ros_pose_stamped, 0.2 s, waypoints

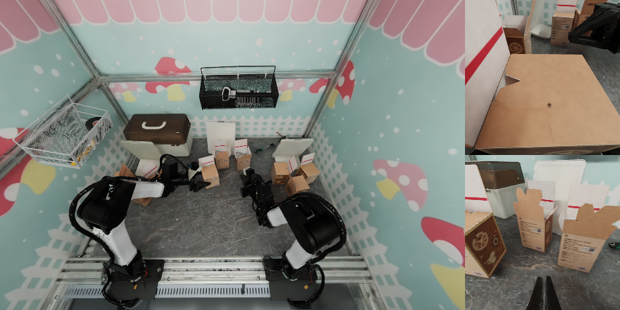R 368 -124 108, 86 47 -19, 48 -88 0, 2. L 379 56 84, 28 -90 -32, -95 -30 2, 70. Camera -55 -76 795, 63 0 -77, 0 -100 0
right_pose: {position: {x: 0.3679, y: -0.1245, z: 0.1084}, orientation: {x: -0.746, y: -0.191, z: -0.618, w: 0.159}}
right_gripper: {position: 0.0016}
left_pose: {position: {x: 0.3788, y: 0.0560, z: 0.0843}, orientation: {x: 0.659, y: -0.477, z: 0.465, w: 0.349}}
left_gripper: {position: 0.0700}

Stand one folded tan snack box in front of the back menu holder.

right_gripper: {position: 0.0017}
left_pose: {position: {x: 0.4196, y: 0.0913, z: 0.0866}, orientation: {x: 0.717, y: -0.380, z: 0.516, w: 0.274}}
left_gripper: {position: 0.0631}
